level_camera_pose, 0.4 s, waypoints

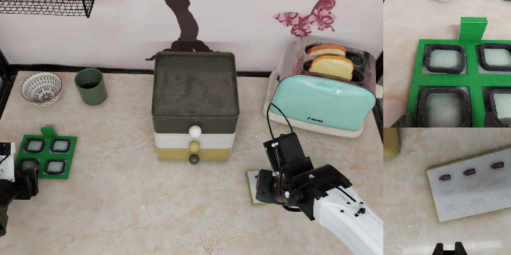R 196 760 318, -4 92 39, 99 10 -13, 13. L -418 835 398, 3 56 83, 100 -1 -3, 62. Camera 867, 1 84 54, 100 -2 0
R549690330496592539599510487013 L396709349503556583600499497062

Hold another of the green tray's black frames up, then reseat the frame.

R549688329498593538599508486000 L395707351503554584600500497063
